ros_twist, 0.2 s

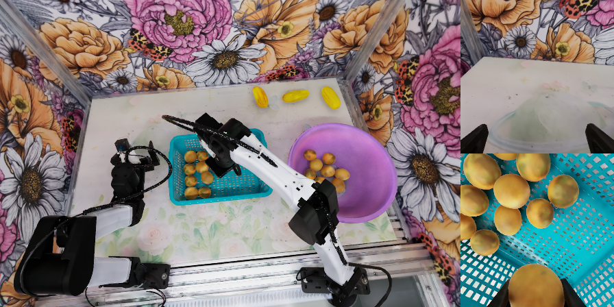R 322 42 120, 8 10 -99, 67 -74 -2, 45. L 392 339 116, 95 22 -23, 23 -97 1, 93. Camera 45 4 822, 42 2 -91, 2 -100 -1

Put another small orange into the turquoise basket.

right_twist: {linear: {x: -0.010, y: 0.004, z: -0.109}, angular: {x: 0.01, y: -0.01, z: 0.01}}
right_gripper: {position: 0.040}
left_twist: {linear: {x: 0.000, y: 0.000, z: 0.000}, angular: {x: 0.00, y: 0.00, z: 0.00}}
left_gripper: {position: 0.093}
